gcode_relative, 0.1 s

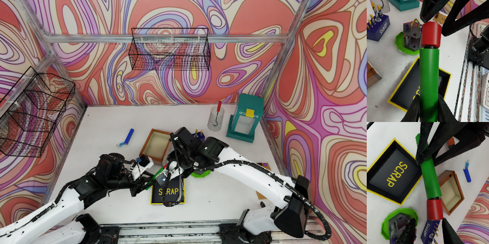R 203 -19 216, 24 47 -85, 66 57 50, 36. L 170 64 164, 24 -81 -53, -89 -40 21, 20. Camera -124 -49 874, 64 -2 -77, -3 -100 0

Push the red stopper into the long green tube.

T1 G91 G1 X1.3 Y-6.9 Z-4.4 A0.2 B1.6 C-3.9 S21.7
T2 G91 G1 X5.7 Y9.0 Z3.7 A0.9 B2.3 C2.6 S0.0
